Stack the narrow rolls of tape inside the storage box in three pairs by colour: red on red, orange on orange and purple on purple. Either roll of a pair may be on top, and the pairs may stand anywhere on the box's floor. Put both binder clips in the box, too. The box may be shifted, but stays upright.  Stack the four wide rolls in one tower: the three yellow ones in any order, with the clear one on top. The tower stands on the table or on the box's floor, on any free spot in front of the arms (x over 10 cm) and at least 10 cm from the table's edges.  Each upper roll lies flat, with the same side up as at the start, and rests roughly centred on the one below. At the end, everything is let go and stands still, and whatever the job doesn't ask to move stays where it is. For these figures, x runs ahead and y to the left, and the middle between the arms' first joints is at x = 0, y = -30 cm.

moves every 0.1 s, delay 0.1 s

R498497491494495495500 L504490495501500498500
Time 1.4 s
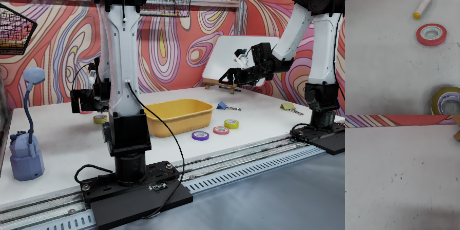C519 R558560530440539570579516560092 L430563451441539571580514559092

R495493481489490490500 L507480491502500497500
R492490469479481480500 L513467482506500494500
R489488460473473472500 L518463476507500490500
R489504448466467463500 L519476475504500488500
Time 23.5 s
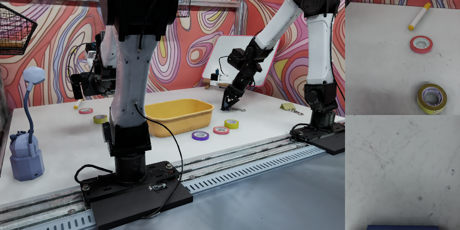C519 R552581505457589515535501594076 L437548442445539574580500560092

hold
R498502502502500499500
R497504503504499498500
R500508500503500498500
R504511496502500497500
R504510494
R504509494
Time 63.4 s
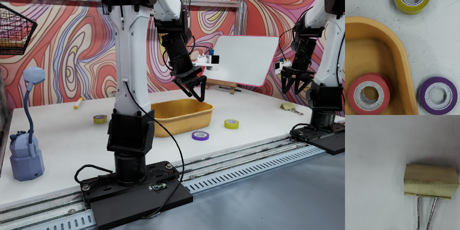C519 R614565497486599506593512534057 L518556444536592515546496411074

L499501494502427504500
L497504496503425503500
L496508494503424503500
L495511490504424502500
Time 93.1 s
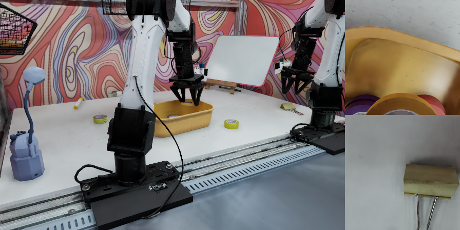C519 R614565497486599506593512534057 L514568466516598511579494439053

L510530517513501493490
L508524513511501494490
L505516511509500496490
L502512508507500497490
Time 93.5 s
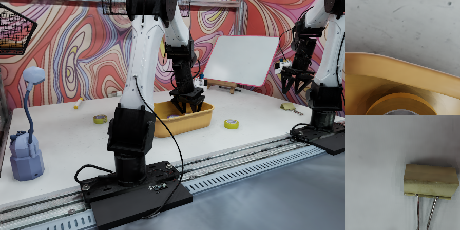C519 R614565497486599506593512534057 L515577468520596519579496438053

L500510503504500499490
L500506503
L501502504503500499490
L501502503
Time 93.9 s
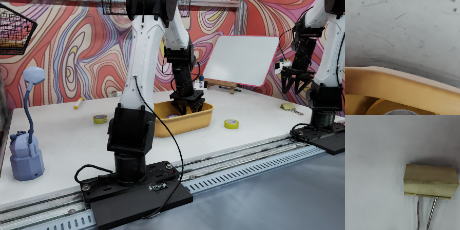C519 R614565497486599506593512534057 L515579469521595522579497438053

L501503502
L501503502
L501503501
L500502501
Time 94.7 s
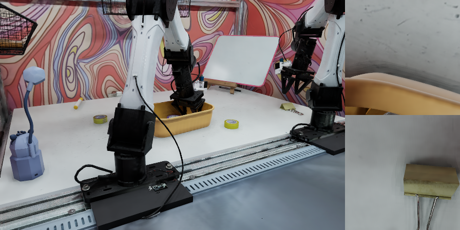C519 R614565497486599506593512534057 L516580470522595524579498438053

L500501499499500500514
L500500499499500500508
L500500499499500500505
hold
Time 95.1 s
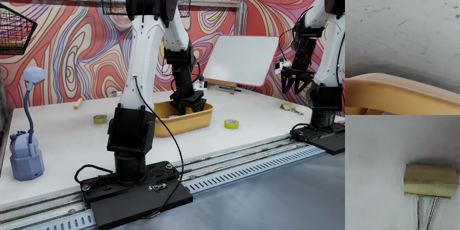C519 R614565497486599506593512534057 L516580470522595524579498438062

hold
hold
hold
L500485501
L500469502
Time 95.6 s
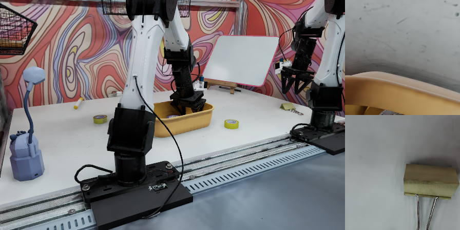C519 R614565497486599506593512534057 L516580469521595523579498438061

L501449503
L500436502502499499500
L496432502502495499500
L491433504502491500500
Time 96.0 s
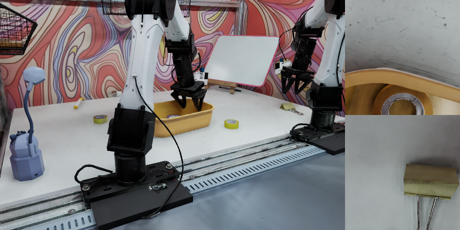C519 R614565497486599506593512534057 L516569471521595523579497439061

L481458513500486501519
L471483520499483502519
L457499531497477502511
L450508543496473503500
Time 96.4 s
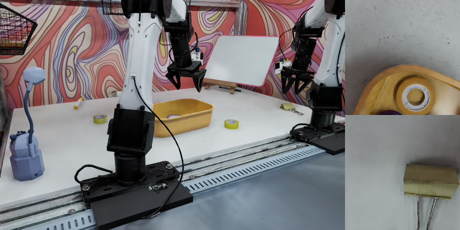C519 R614565497486599506593512534057 L512556477519594527586497449080

L447512551496470503500
L446511553497469503500
L452511546497472502500
L456513541497475502500
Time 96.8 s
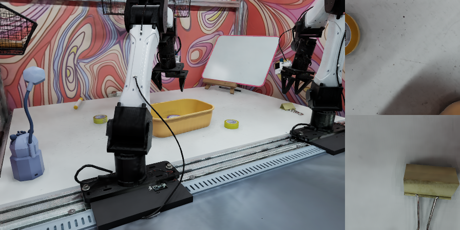C519 R614565497486599506593512534057 L495560494509595529597498476080

L466511527497482502500
L475509518497487502500
L485504505497493502500
L492500501498496501500
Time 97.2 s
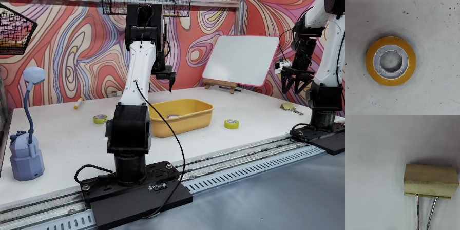C519 R614565497486599506593512534057 L485564505503596528600498494080

L496499498
L496498499
L496499501
L496500501
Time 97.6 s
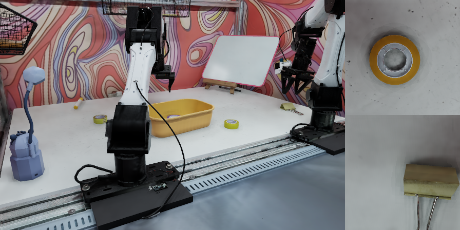C519 R614565497486599506593512534057 L485564504503596527600498495080

L496500502
L497500502
L498500501
hold
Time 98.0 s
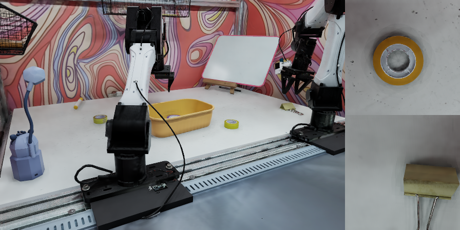C519 R614565497486599506593512534057 L484564505502596527600499496080

hold
hold
L500505517508500500500
L500510533515500500500
L500526535516500500500
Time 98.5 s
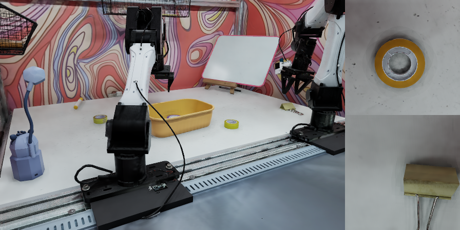C519 R614565497486599506593512534057 L484565506502596529600499496080

L499535530515500500500
L499533521511500500500
L500524516510500500500
L500511516510500500500
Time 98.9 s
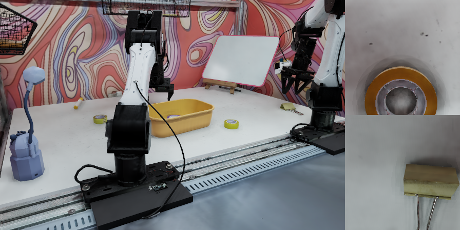C519 R614565497486599506593512534057 L483578510501594535600500497080

L501510511508500500500
L501508507505500500500
L501508503503500500500
L500512493499501500500
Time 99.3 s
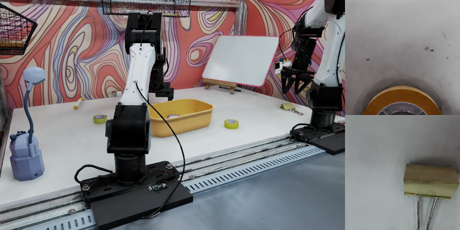C519 R614565497486599506593512534057 L483581513501592540600500497080

L500518485495501500500
L500517483494501501465
L500517483494501501465
L500517483493501501481
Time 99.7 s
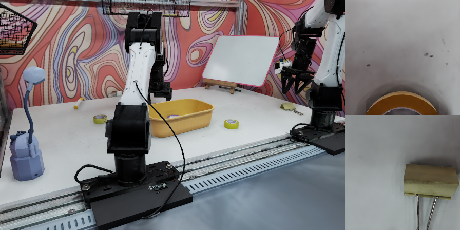C519 R614565497486599506593512534057 L483581514502591542600500497059

L500517483493501501492
L500517483493501501492
L500517483493501501492
L500489494496501500490
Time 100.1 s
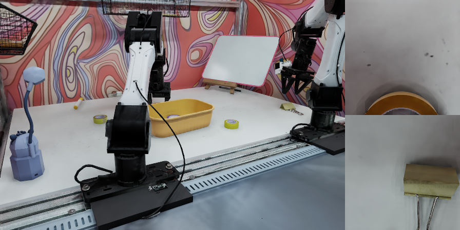C519 R614565497486599506593512534057 L483581513502590543600500497054

L501461504499501500490
L504439499498505499490
L508423496499509499490
L520435471496515499490
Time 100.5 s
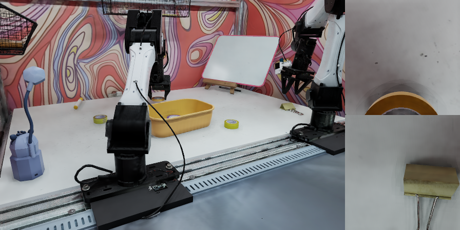C519 R614565497486599506593512534057 L483571514502591541600500496054

L530450450493519498490
L541464431490524498490
L550460428493528497490
L557463430496530497490
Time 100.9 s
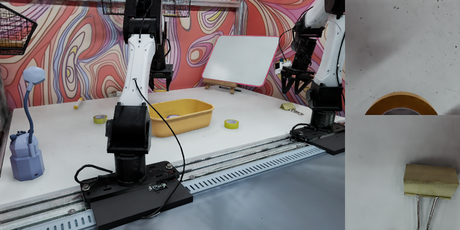C519 R614565497486599506593512534057 L488561499507595529598498483054

L557470430498531497490
L552485435498527497490
L547497439499524497490
L537502456501518497490
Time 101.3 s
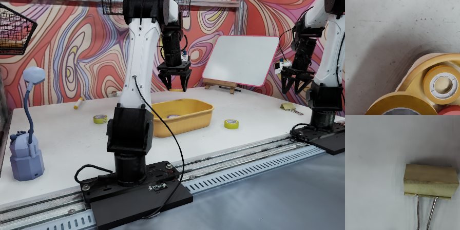C519 R614565497486599506593512534057 L504558475514598516590495457054

L529502472504513496490
L520493492507508496490
L514487503508505495490
L510482508508503495490
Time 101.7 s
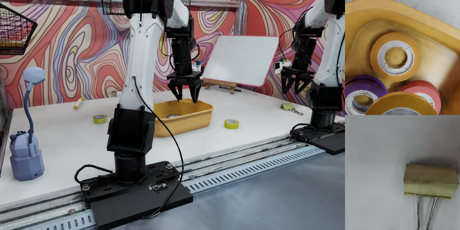C519 R614565497486599506593512534057 L512563463514599509584493447054

L508482507508503495490
L508482506507503496490
L508482505507503496490
L507484504506503496490
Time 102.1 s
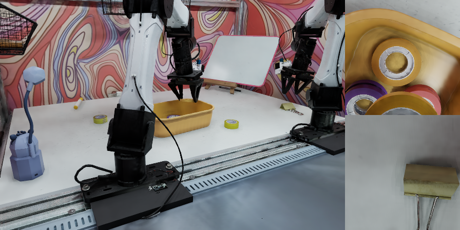C519 R614565497486599506593512534057 L512562464515598512584493446054

L505490503504502497490
L503497501
L501502500
L500503499
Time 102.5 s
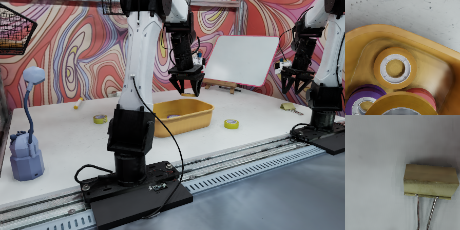C519 R614565497486599506593512534057 L514558465519597517583493445054

L500503499
L500503499
L499503499
L499503499
L499503499
L500502499
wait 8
L503505510504500498490
L507509519509500496490
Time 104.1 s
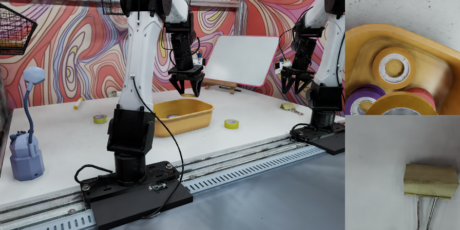C519 R614565497486599506593512534057 L514558465519597516583493444054

L509521522512500495490
L510530522513500494490
L508533518513500494490
L508531517513500494490
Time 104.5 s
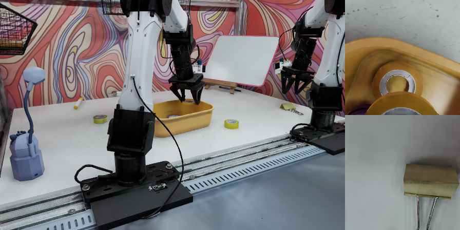C519 R614565497486599506593512534057 L515567467521595522583495444054

L507524516513500495490
L507518515512500495490
L505511513510500496490
L504506510508500496490
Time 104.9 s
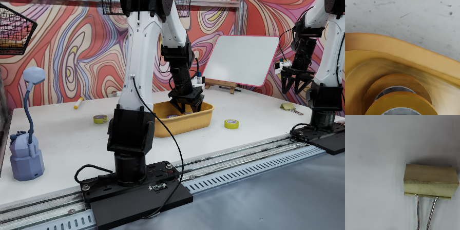C519 R614565497486599506593512534057 L515577468524592530582497444054

L503503507505500497490
L502503502
L502501501
L503499503
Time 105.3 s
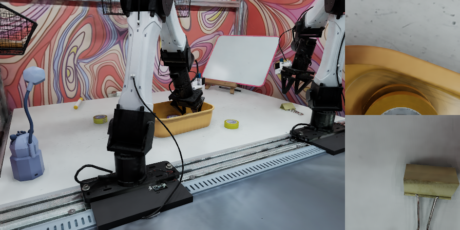C519 R614565497486599506593512534057 L516578469525591534582498443054

L503498504
L503498504
L502498503
L502499503
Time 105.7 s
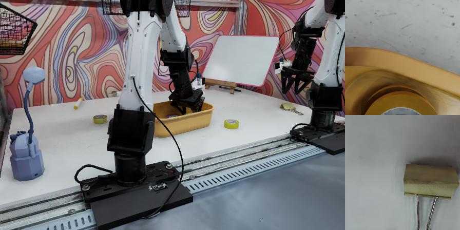C519 R614565497486599506593512534057 L516578469526590534582498443054

L501499502
hold
hold
hold
L500500501500500500514
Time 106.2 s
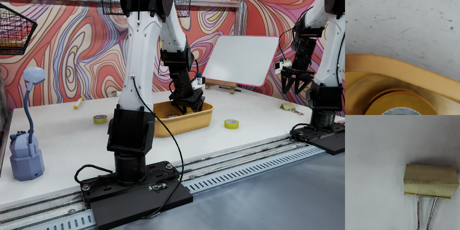C519 R614565497486599506593512534057 L516578470527590535582498443054

L500500500500500501509
L500500501500500500505
hold
hold
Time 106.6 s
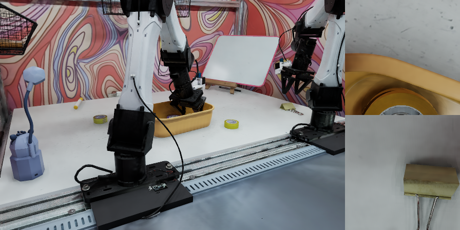C519 R614565497486599506593512534057 L516578470527590534582497443062

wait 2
L501482501
L500466502
L494457493501496500500
L486455481501493500500
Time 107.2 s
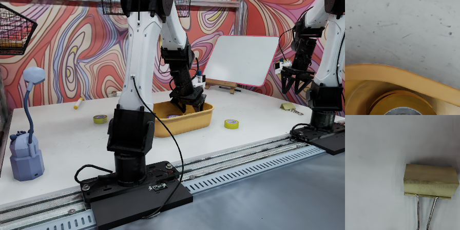C519 R614565497486599506593512534057 L517575471527590534582497443062

L469459460500485500500
L453469445498479501500
L439483434496471503500
L433489434496467503500
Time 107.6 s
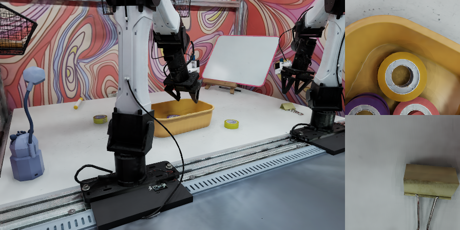C519 R614565497486599506593512534057 L509562461524588540589497454062

L432492434496464503500
L431494435496462503500
L432495434496463503500
L432497432495464503500
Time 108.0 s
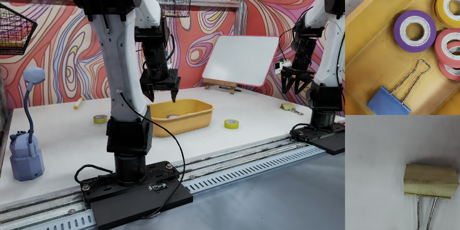C519 R614565497486599506593512534057 L490557442509588546599497487062

L436499433495468503500
L442501434494472502500
R500500500500500500520 L457506445493481502500
R499500500500500500520 L470509455492489501500
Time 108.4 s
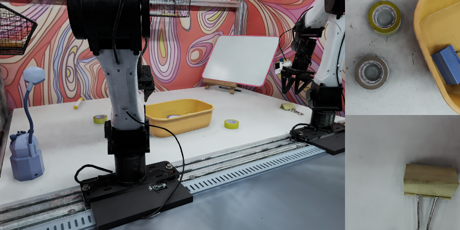C519 R614565497486599506593512534061 L469552425492587548597497523062

R500500500501500500511 L487511470492497501500
L497511480493501500500
L503509487495503500500
L503508490496503501500
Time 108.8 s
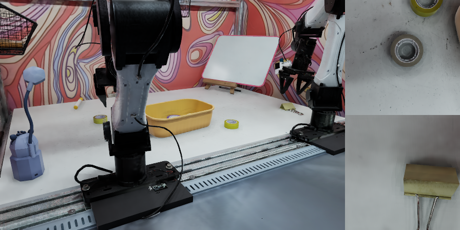C519 R614565497486599506593512534076 L463552417487589544595498532062

L503507492497503501500
L502507492497502501500
L501505493
L500503496
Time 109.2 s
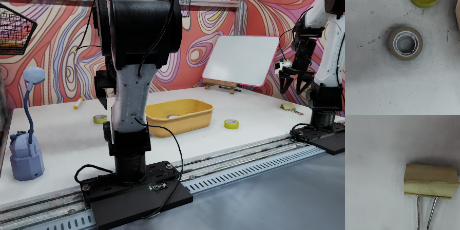C519 R614565497486599506593511534076 L464554416488590542595499530062

L500501498
hold
hold
hold
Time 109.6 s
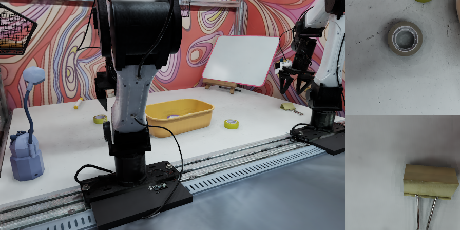C519 R614565497486599507593511534076 L464555415488591541596499529062

hold
R503506511507502498500
R507511522514504496500
R510522527516506496500
R513528531516507495500
R512530525514506496500
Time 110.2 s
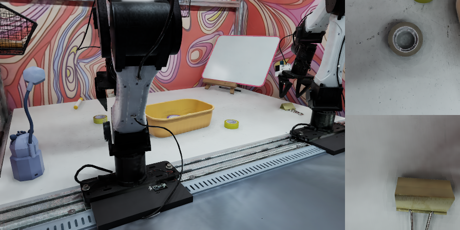C519 R615570500487598515594507533076 L464554415488590541596499529062

R509530519512505496500
R506525513510503497500
R505520511509502498500
R505514511508502498500
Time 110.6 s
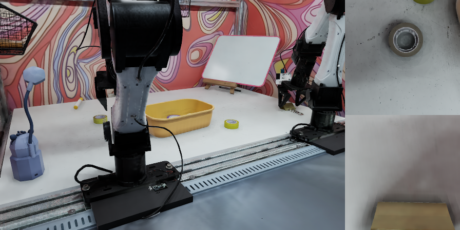C519 R616580501490596525595502530076 L464554415488590542596500529062

R504512509507502498500
R503511505504502499500
R502511501
R502511497
